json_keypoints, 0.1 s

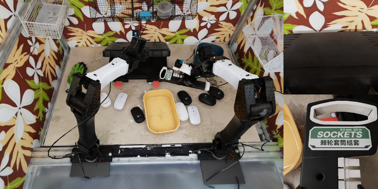R 356 -149 122, 24 61 -75, 95 -31 4, 56. L 495 79 201, 86 -2 -51, -5 -100 -3, 80. Camera -186 44 869, 52 1 -86, -2 -100 -2
{"right": {"points": [327.7, -222.3, 212.8, 320.3, -136.9, 120.7, 392.1, -160.8, 123.9]}, "left": {"points": [392.0, 81.4, 262.8, 492.6, 28.5, 199.5, 497.4, 128.7, 202.9]}}

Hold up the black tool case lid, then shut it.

{"right": {"points": [344.2, -191.1, 212.3, 351.8, -108.6, 120.7, 406.5, -127.2, 127.0]}, "left": {"points": [417.5, 83.3, 297.9, 522.7, 21.6, 244.7, 528.0, 136.4, 246.1]}}
